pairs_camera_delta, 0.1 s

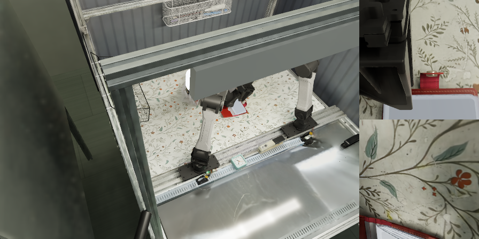R 359 -115 1509, -38 66 64, 87 2 50, 24. L 299 -78 1501, 68 25 69, 31 76 -58, 0. Camera 1173, 0 -60 -80

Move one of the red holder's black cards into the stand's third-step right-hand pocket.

R: position x=-5 y=+0 z=-1 rotation rx=+0.1 ry=-0.4 rz=+0.0 grip=-1 | L: position x=-2 y=+5 z=+3 rotation rx=-0.5 ry=-0.8 rz=+0.8
